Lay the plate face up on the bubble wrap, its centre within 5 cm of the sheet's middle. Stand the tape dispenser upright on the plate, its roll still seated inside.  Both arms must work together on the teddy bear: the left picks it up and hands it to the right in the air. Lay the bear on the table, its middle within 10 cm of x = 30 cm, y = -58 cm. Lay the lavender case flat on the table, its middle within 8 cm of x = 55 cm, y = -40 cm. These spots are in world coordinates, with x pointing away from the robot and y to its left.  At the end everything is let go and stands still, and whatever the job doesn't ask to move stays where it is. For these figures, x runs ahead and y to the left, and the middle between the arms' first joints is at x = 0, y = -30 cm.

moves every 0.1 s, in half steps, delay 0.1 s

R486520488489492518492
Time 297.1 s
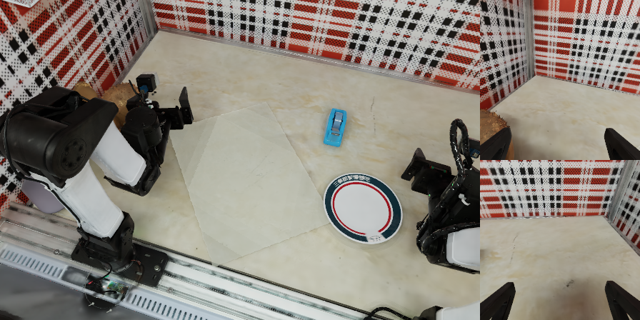C557 R614650354536526590593498463093 L457642395504505600600492497093

R472538475478482536492
R458534458471474557482
R454524445469470570486
R448518439468466579479
R442514440469464583485
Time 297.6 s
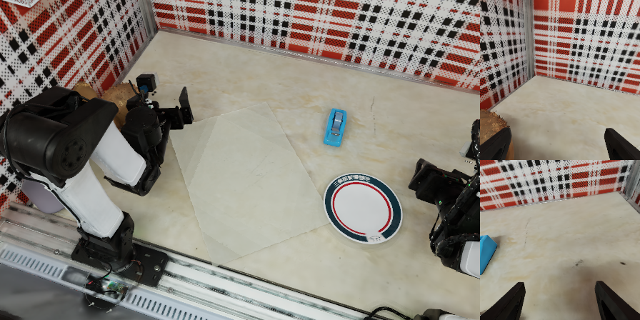C557 R611653347520542589594516471069 L457642395504505600600492497093

R438512441469462583481
R433510439471460582489
R435510436473458582486
R433508432476460580492
R435512432478458578491
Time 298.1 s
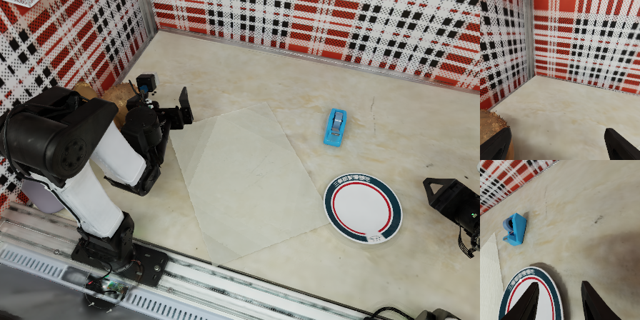C557 R606655335479557579579557479040 L457642395504505600600492497093

R432516429478458578495
R437516429482460577495
R441514428483462576500
R447514435486466571500
R453512441488472564500
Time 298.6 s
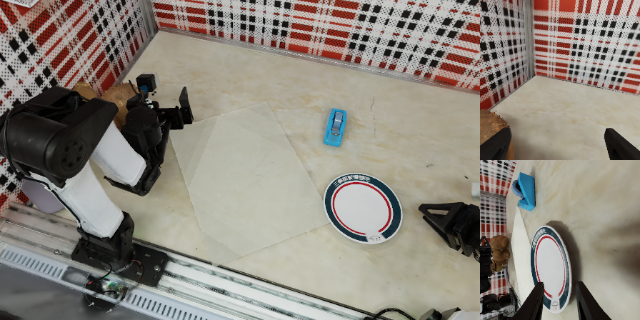C557 R600664325443553563553582479034 L457642395504505600600492497093

R463502455493480552500
R474496468496488541500
R483484484500494527500
R488478493503498518500
R491474499503500511500
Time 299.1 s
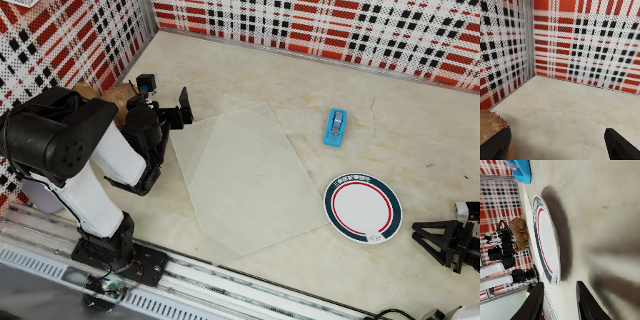C557 R596670318425542552535591477034 L457642395504505600600492497093

R494474500502502512500
R494476502500502513500
R494476502500504513500
R494480500499504511500
R493486498499502509500
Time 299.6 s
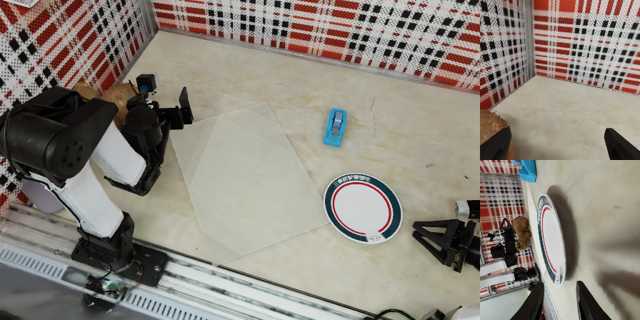C557 R596668318424539553533592479034 L457642395504505600600492497093

R495490497498502507500
R497494497
hold
hold
hold
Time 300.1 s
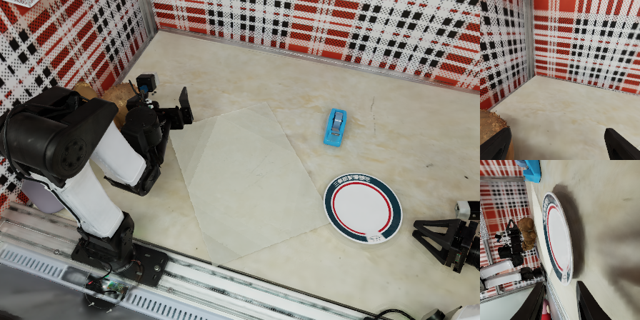C557 R595666317424537553529593478034 L457642395504505600600492497093

hold
R495522510
R491540519503502495500
R477540528501502498500
R464532532
R462520534
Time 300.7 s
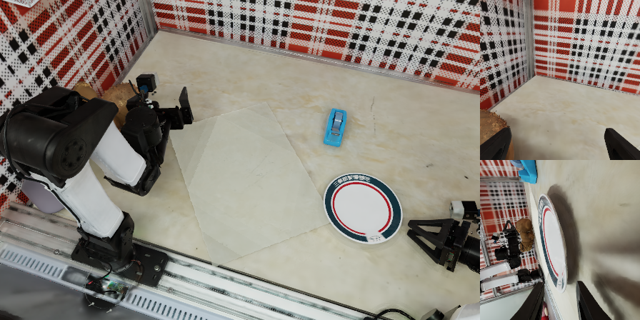C557 R593670319424537553529593478034 L457642395504505600600492497093

R469510537
R476502532503504495500
R479498527505502496500
R489500520
R498500513
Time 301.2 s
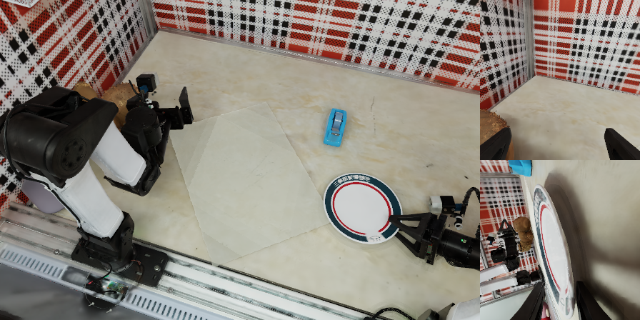C557 R585672323423538551529593476034 L457642395504505600600492497093

R503498510505502496494
R500498508505502496494
R500498506505502496489
R500498506505500496489
R500496506505500496489
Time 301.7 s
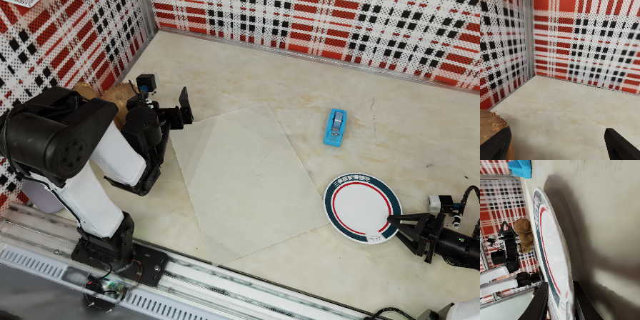C557 R585672324423538552529593476022 L457642395504505600600492497093

R499498504503500497490
R501496502502500499491
R500498500500500500493
R500500500501500502495
hold
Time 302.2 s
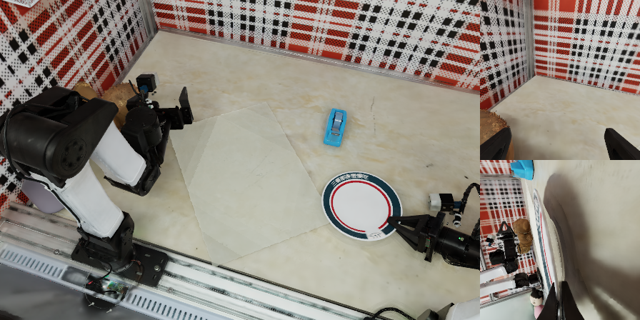C557 R585672324424538553531593478004 L457642395504505600600492497093

hold
hold
R500500500501500502504
hold
hold
hold
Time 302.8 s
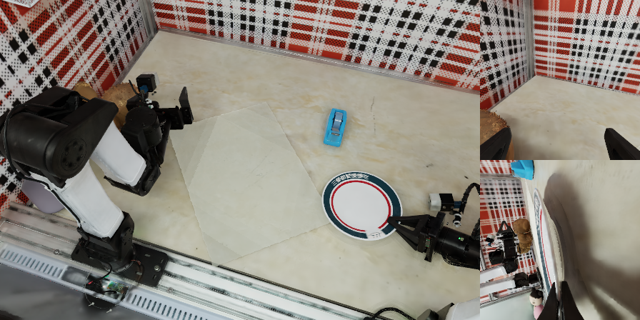C557 R585672324424538553531593478004 L457642395504505600600492497093

R498470501495502506500
R498440501490504507500
R481414520495506504500
R466400540500506500500
R445420561504510501500
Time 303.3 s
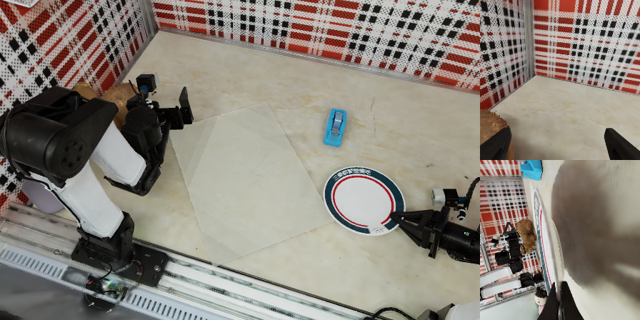C557 R584664326424539553531592477004 L457642395504505600600492497093

R441446572503516503500
R436460586504524507500
R440454606511530503500
R423444618520534502500
R404434625524538503500
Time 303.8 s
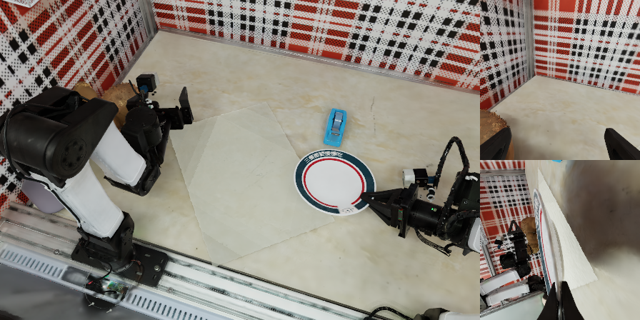C557 R565658333423539551528592473004 L457642395504505600600492497093

R381448618522532504500
R374466607516526504500
R374470601516520504500
R369454605521514502500
R373442599535506506500
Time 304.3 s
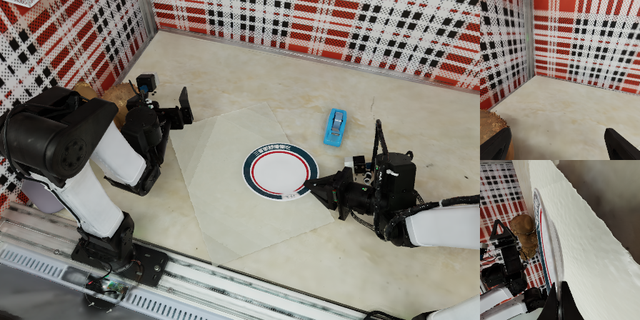C557 R536662343422544545532589467004 L457642395504505600600492497093

R384444587543500510500
R432474565539502511500
R468496547535504510500
R493510533523508508500
R502516527514510504500
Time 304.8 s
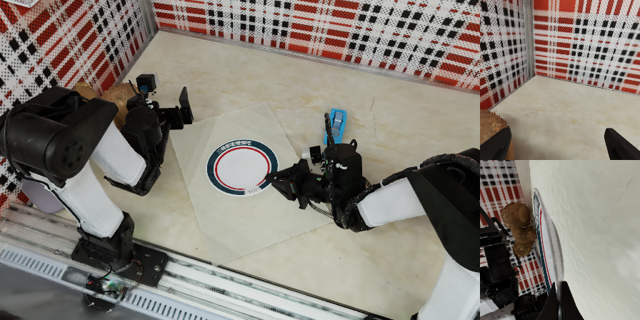C557 R517668349419543540535590474004 L457642395504505600600492497093

R504496526516510504531
R507492523513512502531
R507486523513512502519
R508484525513512500500
R509484524511512501500
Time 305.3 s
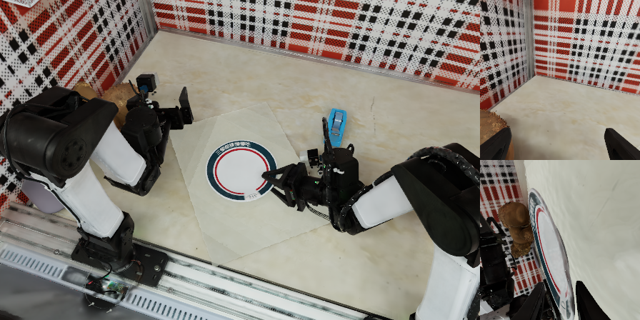C557 R517671349418541540534591476033 L457642395504505600600492497093

R509486524511512501500
R507486523511512501500
R506486519511510501500
R504488513507506502500
R502494508
R501496502
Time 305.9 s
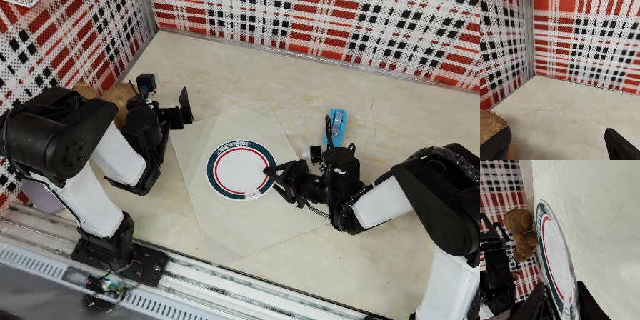C557 R518670352420539545533592478033 L457642395504505600600492497093

hold
hold
hold
R519502482
R539508463498496499500
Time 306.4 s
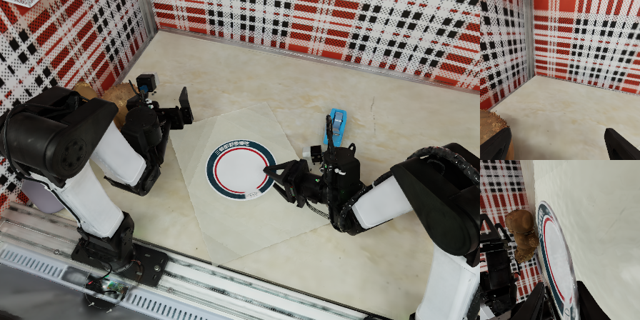C557 R518670352420539546532592478033 L457642395504505600600492497093

R558484449493496496506
R564450449490494495506
R561424459489494485510
R552414472491492478507
R551446491487492458510
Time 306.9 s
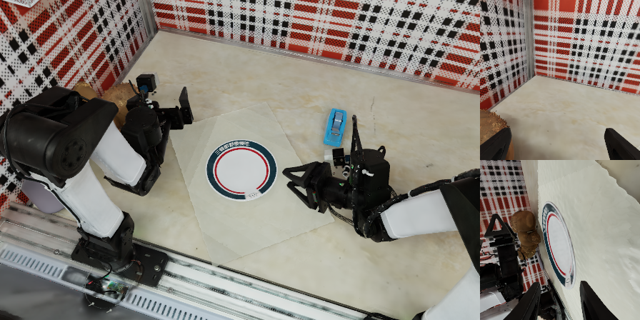C557 R529661346422541547534591476043 L457642395504505600600492497093

R555478510483492443507
R564504526480494427511
R576516529477496417508
R581518532478496413511
R585522533476498409507
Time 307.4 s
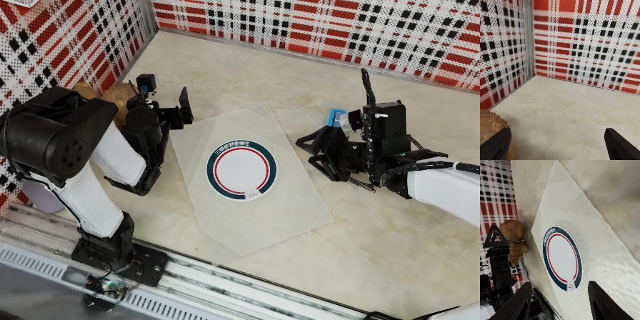C557 R538649357438563547561576478060 L457642395504505600600492497093

R590528533476498409510
R593526537476498409506
R596532546479498410507
R600536553481498410500
R595544552481500418500
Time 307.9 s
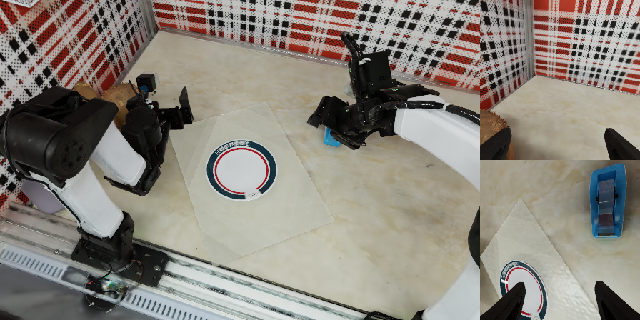C557 R551649373476587544589537474073 L457642395504505600600492497093

R589546550482500428500
R569538535486500446500
R553528524488498460500
R535512504490498474500
R526500496491498484500
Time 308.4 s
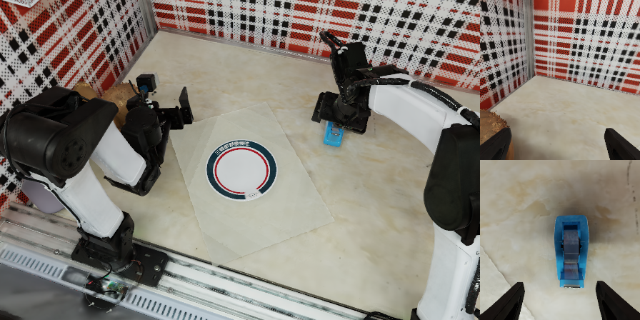C557 R561658385506592540596505474074 L457642395504505600600492497093

R520494490493500490500
R517494488491500492500
R515496487491500492500
R513496488491500492500
R511498488494500494500
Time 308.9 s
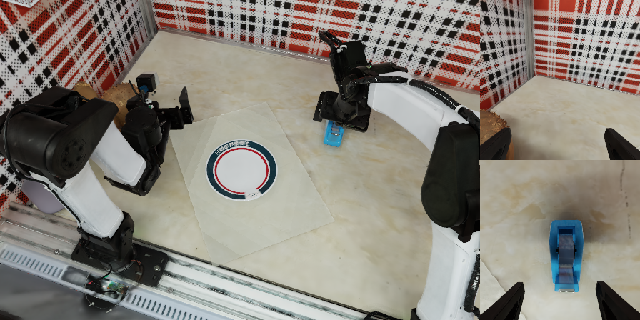C557 R563658385509592539597501474074 L457642395504505600600492497093

R509504489494500495500
R506506492
R503504495
hold
hold
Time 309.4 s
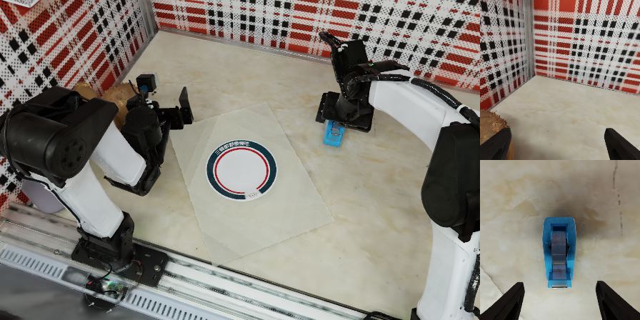C557 R564657384512592537597498474074 L457642395504505600600492497093

hold
R503520522
R505540543501498502500
R508562552
R508570552
R502556541505498503500
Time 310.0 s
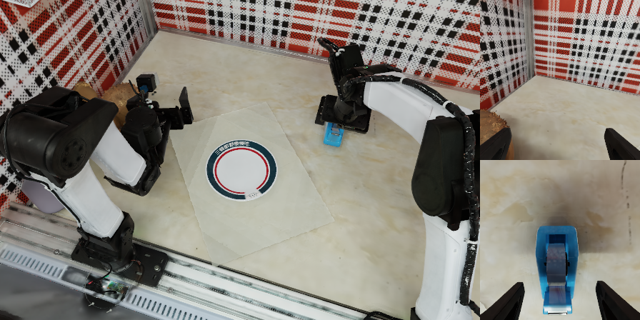C557 R566666388513593534596496474074 L457642395504505600600492497093

R497540537507498504500
R493512531510498505500
R491494526510498505500
R492486521510498505494
R491486519508498506494
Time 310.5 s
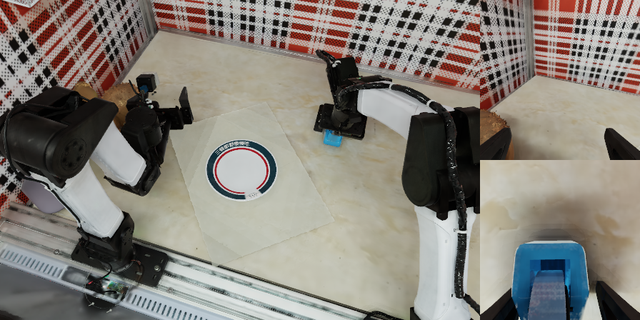C557 R567675390514594533596495474073 L457642395504505600600492497093

R491488517508498506488
R492488515506498506488
R493490512506500505488
R494492508503500503488
R495496506502500501488
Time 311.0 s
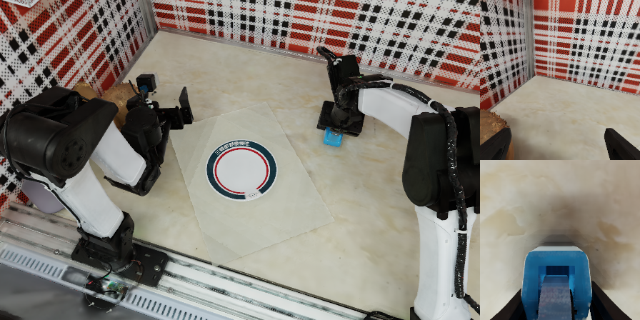C557 R567673392512593535597497474053 L457642395504505600600492497093

R498498501501500502488
R499502498500500500488
R499502498500500500488
R499502498500500500494
R499502498500500500494
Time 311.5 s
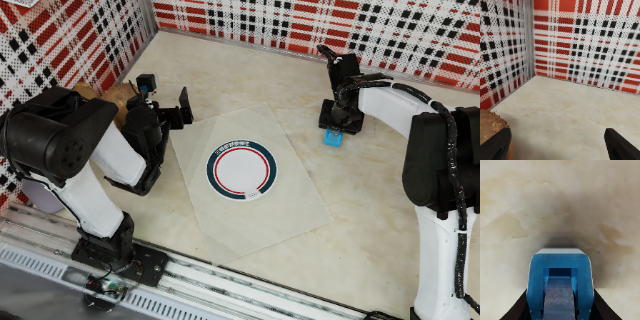C557 R566673393511593536597498474045 L457642395504505600600492497093

R499502498500500500494
R499502498500500500504
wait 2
R500474492498500499500
R500448485494500500500
R467416474496492499500
R436386467500484500500
R393392457509474501500
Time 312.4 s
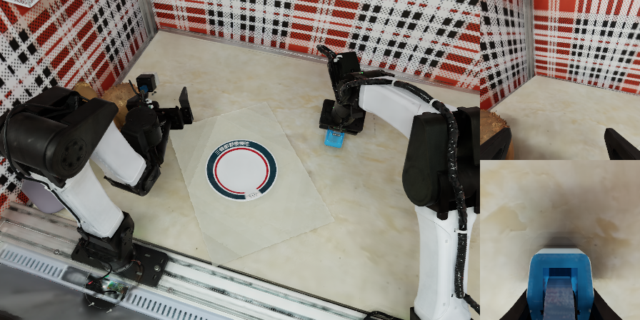C557 R566671390511594532597496475045 L457642395504505600600492497093

R354396446513464502500
R340410434514460504500
R344432426511460503500
R356450425507460502500
R361456429507462502500
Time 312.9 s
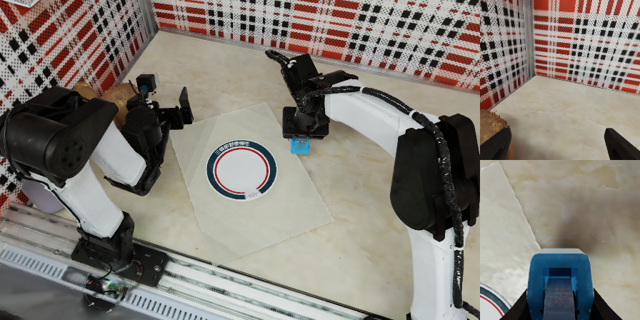C557 R536664377503594534600497500045 L457642395504505600600492497093

R359450434509462503500
R354446434512462505500
R369460446512466507500
R382472463513472509500
R426496491513484509500
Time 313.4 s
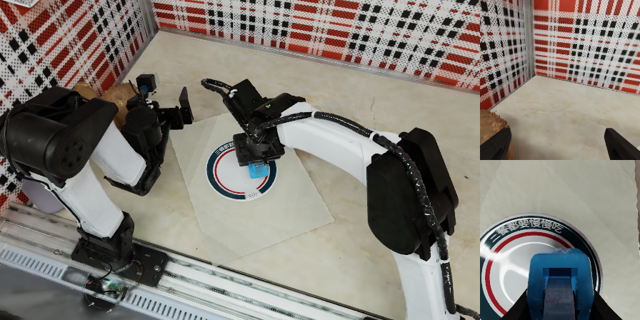C557 R508664361494594533596497526045 L457642395504505600600492497093

R462520512512494507500
R491534517509500503500
R505542511504500499500
R505524509
R500502515
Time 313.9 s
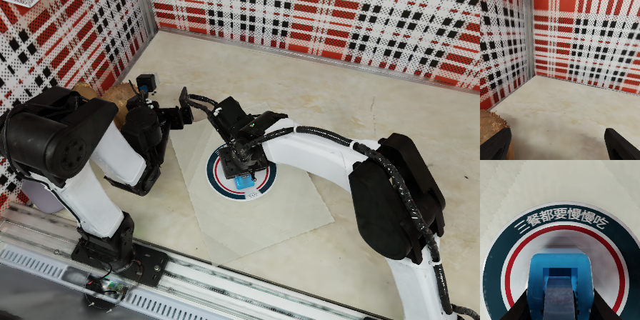C557 R501670359490593534595499532045 L457642395504505600600492497093

R500498513
R501498510
R501498510
R502498508
R502498508
R502498508
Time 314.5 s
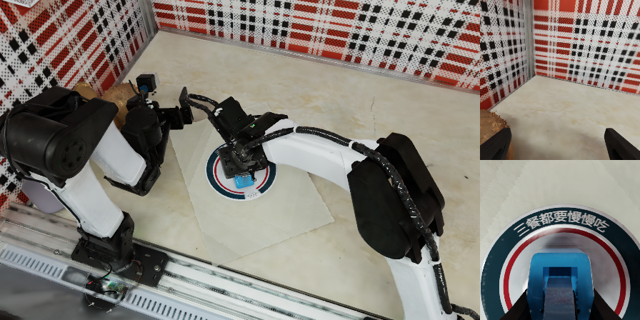C557 R501670359489593535595499532046 L457642395504505600600492497093

R504498505
R503498503
hold
hold
hold
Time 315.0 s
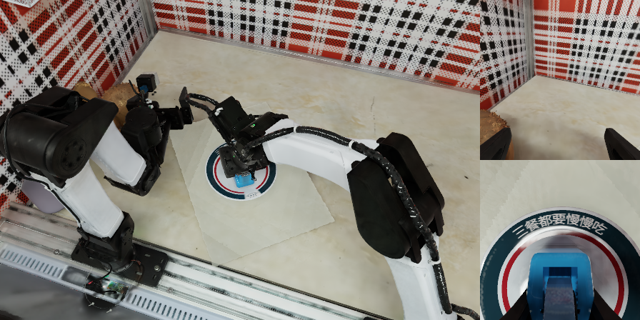C557 R501670360489593536595499532046 L457642395504505600600492497093

hold
hold
R500498500500502500529 L496510495487502506500
R500498500500502500529 L495520491474506512500
R499498498500500500519 L491506484467510514500
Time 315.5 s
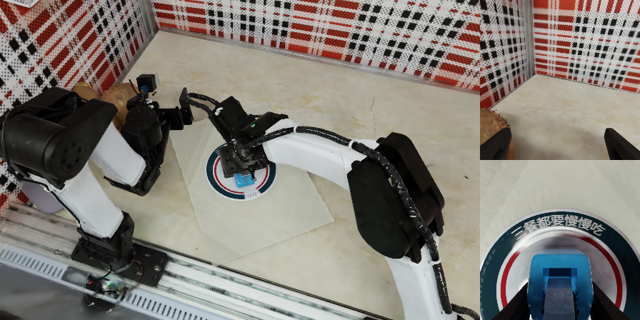C557 R501670361490592537595498532064 L457642394504507600600493496093

R499500496 L484496482463510517500
R507476481495500497500 L479490479460512520500
R515452466494502495500 L480490477455516522500
R522410449498500499500 L473500466447520526500
R529366443505502503500 L470506457442524530500
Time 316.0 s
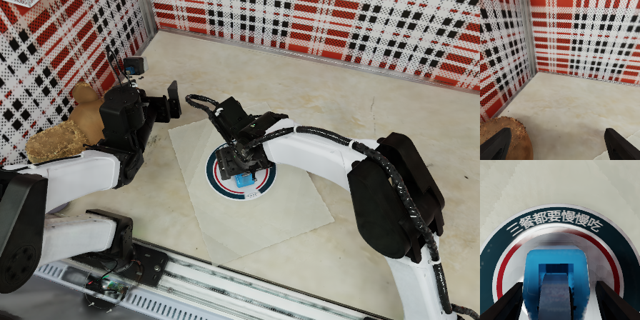C557 R503670359492593535595496531073 L452632391507518598600499493093

R553350427517500509500 L458518444433528535500
R580366413524500511500 L450528432428534537500
R613406397525498507500 L438534421424534540500
R621426403529498506500 L436536413424538540500
R622436406531498507500 L437534409422538540500
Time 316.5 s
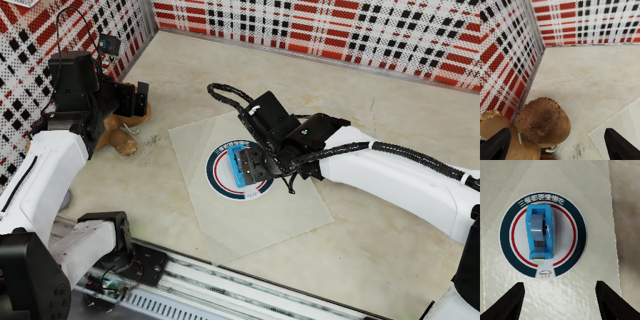C557 R518646344488588545595498531073 L437627383507550586597515483093

R623436408531496507500 L435532409422538538500
R621434411531496507500 L435526409424538538500
R623438410531496507500 L430520408426536537500
R615448417526498504500 L426518410428536537500
R607464419521496502500 L419516412428534539500
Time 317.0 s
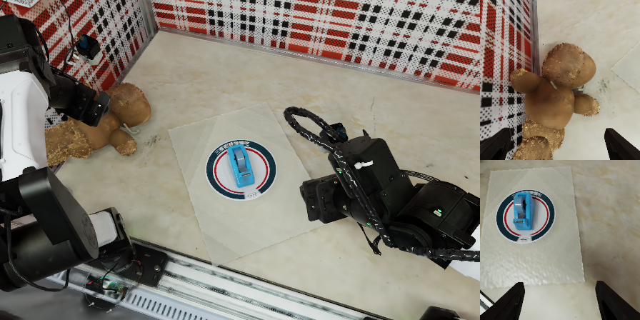C557 R542632324480575563595499531073 L418629372501583556588526460093

R580478440514498498500 L416522417434530537500
R561494454508498498500 L418526423441526533500
R531506472 L436528434455518522500
R514520483496496493500 L453522448469510514500
R500522487494494494500 L475508466481508508500
